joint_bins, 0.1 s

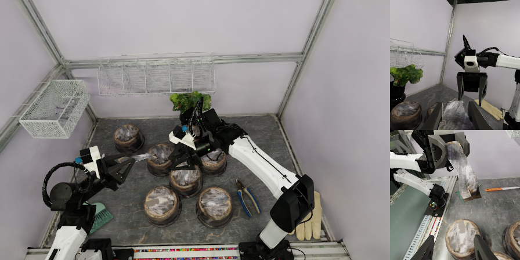R joints 33 93 92 -51 -64 -35, 228 24 315, -26 90 -34, 95 19 -24, 50. L joints -3 37 27 36 53 -32, 216 157 366, 49 -83 26, -87 -46 19, 32. Camera -135 -46 893, 66 -1 -76, -5 -100 -2

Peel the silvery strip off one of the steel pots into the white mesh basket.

129 131 134 111 138 116 138 141 125 137 108 130 135 0
